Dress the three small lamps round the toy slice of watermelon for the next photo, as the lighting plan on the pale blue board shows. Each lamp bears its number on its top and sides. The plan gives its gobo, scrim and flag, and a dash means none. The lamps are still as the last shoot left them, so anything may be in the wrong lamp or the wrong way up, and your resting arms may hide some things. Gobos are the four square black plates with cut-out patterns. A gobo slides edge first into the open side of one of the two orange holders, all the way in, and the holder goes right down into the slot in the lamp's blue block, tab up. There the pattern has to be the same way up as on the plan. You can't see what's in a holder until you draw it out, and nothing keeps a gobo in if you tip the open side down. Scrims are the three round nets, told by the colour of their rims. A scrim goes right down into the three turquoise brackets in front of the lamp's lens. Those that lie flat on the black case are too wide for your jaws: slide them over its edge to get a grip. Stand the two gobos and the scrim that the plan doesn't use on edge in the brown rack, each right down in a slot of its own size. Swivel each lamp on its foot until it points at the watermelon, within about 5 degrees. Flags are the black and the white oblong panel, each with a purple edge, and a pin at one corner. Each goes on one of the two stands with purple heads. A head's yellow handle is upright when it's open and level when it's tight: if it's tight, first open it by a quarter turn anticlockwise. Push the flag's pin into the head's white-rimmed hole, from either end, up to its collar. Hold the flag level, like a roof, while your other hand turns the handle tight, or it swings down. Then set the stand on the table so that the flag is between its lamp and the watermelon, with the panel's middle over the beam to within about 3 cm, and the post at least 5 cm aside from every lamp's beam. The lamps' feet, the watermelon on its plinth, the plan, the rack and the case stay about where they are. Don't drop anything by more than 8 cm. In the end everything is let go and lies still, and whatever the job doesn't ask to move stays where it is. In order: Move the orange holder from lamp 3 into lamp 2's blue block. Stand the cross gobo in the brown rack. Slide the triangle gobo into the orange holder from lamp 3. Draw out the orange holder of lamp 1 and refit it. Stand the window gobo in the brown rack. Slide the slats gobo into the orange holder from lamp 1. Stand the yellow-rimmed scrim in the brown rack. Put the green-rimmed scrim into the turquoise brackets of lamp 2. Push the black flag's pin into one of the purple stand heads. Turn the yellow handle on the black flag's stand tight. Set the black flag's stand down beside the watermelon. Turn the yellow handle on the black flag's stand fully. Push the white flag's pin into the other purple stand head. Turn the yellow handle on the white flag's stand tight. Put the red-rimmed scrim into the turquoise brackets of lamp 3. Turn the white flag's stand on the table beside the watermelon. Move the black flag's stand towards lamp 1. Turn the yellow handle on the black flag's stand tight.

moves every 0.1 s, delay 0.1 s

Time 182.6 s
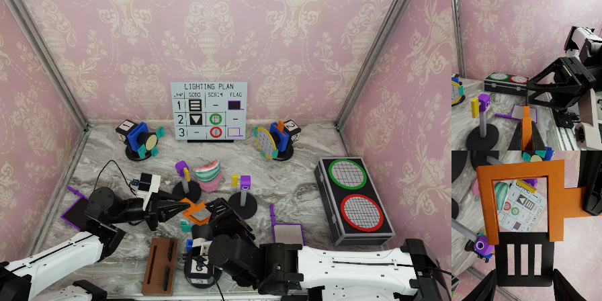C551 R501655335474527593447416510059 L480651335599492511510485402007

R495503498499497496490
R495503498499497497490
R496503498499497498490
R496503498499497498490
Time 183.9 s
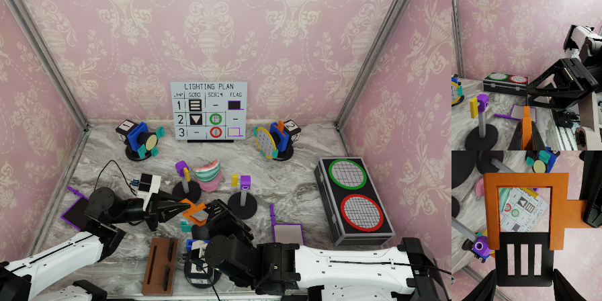C551 R499656335472529592443419508059 L481651334599492510509485401007

R496503500
R495503499
R495503499
R495503499
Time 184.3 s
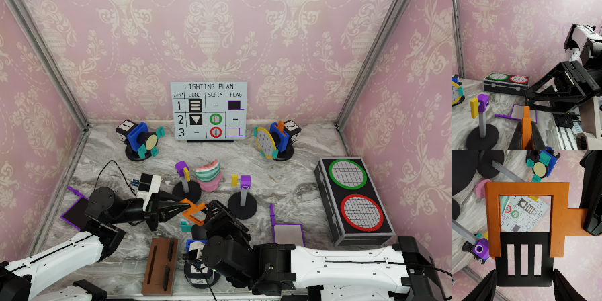C551 R498657335472529591442419508059 L481651334599492510509486401007

R495503499
R495503499499501502490
R497502499
hold
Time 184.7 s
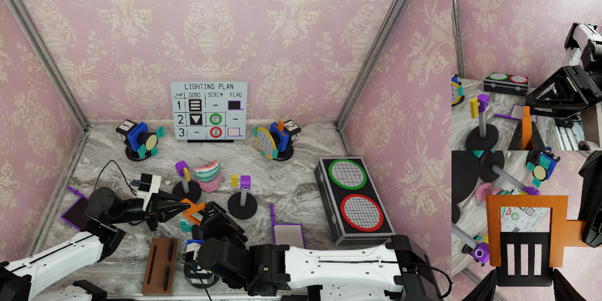C551 R496659334472530591442419508059 L481651334599492510509486401007

hold
hold
R501499500500501501514
R501499500500501501514
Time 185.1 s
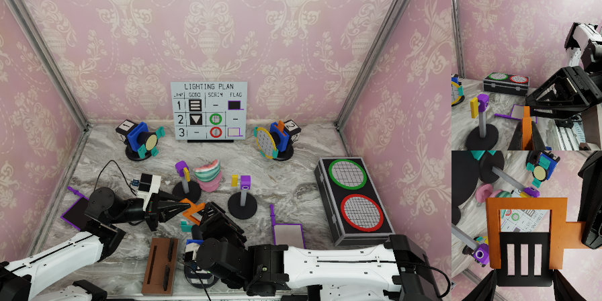C551 R495659334472530591443419509059 L481651334599492510509486401007

R501499500500501501513
hold
hold
hold
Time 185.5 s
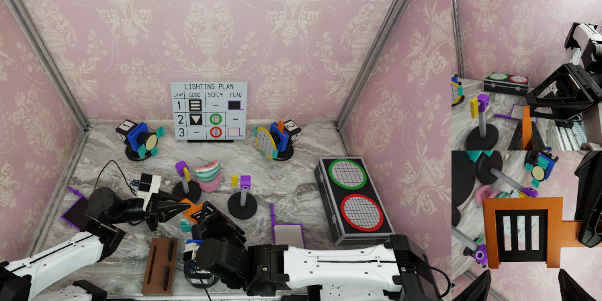C551 R495659334471530591444418509072 L481651334599492510509486401007

R508495494
R515490488
R520485484
R525481485
